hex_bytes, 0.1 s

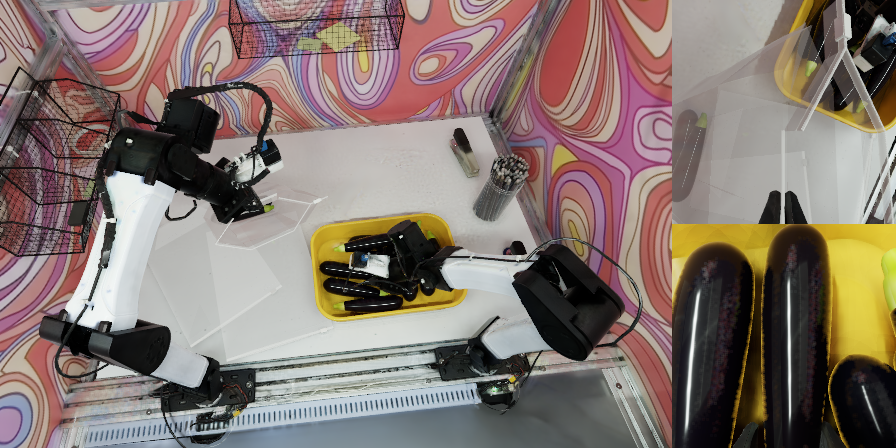R 62 844 343, -62 76 18, 12 -13 98, 35. L -166 560 373, 41 88 24, 51 -1 -86, 1. Camera 865, -2 86 50, 100 3 0

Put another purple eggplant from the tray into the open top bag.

7FF8048048008008009E4800800800800800800FFF
